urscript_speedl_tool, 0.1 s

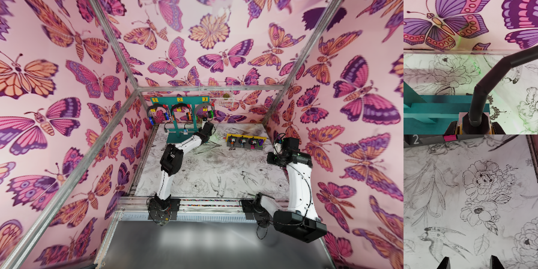R 415 655 319, 11 91 41, 96 0 -27, 33. L 11 712 639, 0 51 86, 100 -1 0, 27. Camera 872, -2 78 63, 100 2 0

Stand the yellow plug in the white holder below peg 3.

speedl(in_tool([0.000, 0.000, 0.000, 0.00, 0.00, 0.00]), a=5) # right
rq_move(161) # right
speedl(in_tool([-0.003, -0.001, 0.002, 0.00, 0.00, 0.00]), a=5) # left
rq_move(216) # left
